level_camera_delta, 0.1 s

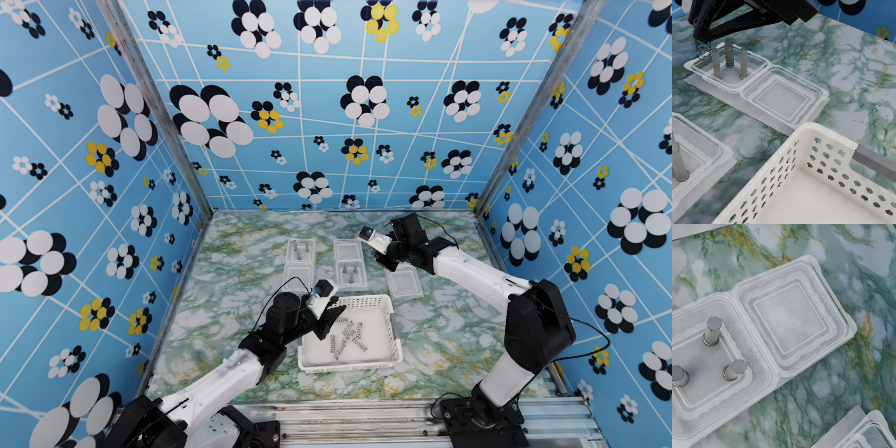R 132 713 514, -43 74 52, 46 -31 83, 15. L 13 699 330, 76 33 55, 61 -10 -78, 30. Camera 878, 1 75 66, 100 -1 0

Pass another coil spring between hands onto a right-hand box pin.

R527517525506507471485 L482532472468479513499
